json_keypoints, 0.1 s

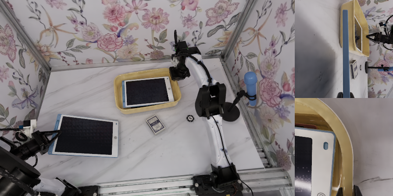R 538 -208 68, 21 14 -97, 11 -99 -12, 8. L 237 357 144, 65 -68 -34, 6 -41 91, 5. Camera -84 -14 847, 55 -3 -84, -8 -100 -2
{"right": {"points": [513.7, -224.6, 184.5, 536.7, -193.9, 69.9, 540.0, -221.7, 66.5]}, "left": {"points": [158.8, 438.4, 184.7, 237.9, 352.1, 155.4, 236.5, 362.3, 132.3]}}

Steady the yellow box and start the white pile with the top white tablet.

{"right": {"points": [513.2, -226.1, 172.5, 533.5, -200.4, 56.6, 535.8, -220.1, 54.4]}, "left": {"points": [154.1, 438.3, 166.5, 235.2, 352.8, 142.0, 235.0, 360.3, 123.4]}}
